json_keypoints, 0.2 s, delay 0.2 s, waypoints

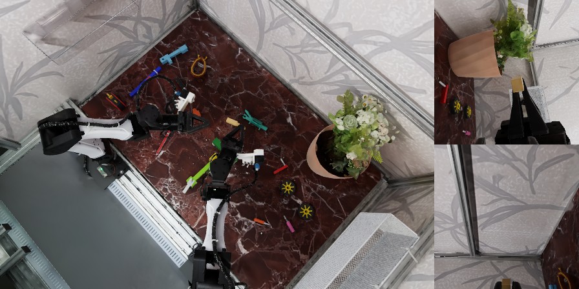R 414 -26 245, 94 34 -5, -2 -7 -100, 5. L 347 75 227, 70 -71 1, -12 -10 99, 28. Camera 179 -152 1166, 15 15 -98, 71 -70 0
{"right": {"points": [301.7, -66.6, 251.1, 414.7, -24.9, 257.7, 414.1, -26.7, 233.2]}, "left": {"points": [263.0, 160.4, 225.8, 344.1, 72.3, 250.9, 349.8, 77.1, 203.2]}}

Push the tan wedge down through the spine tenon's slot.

{"right": {"points": [301.6, -67.4, 253.1, 414.3, -25.4, 257.1, 413.8, -26.8, 237.2]}, "left": {"points": [267.7, 145.7, 235.5, 358.5, 68.8, 263.9, 358.3, 65.8, 216.4]}}
